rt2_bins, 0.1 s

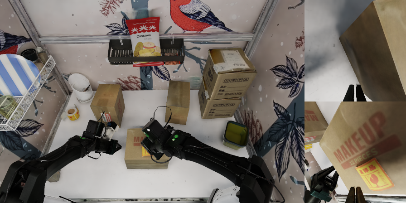R 241 -23 180, 38 42 -82, -56 -61 -57, 0. L 285 122 92, 26 -56 -78, -42 -80 43, 0. Camera -116 -43 909, 65 -2 -76, -4 -100 -1

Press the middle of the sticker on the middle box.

0 128 128 128 128 128 128 255 128 129 128 128 127 128 255
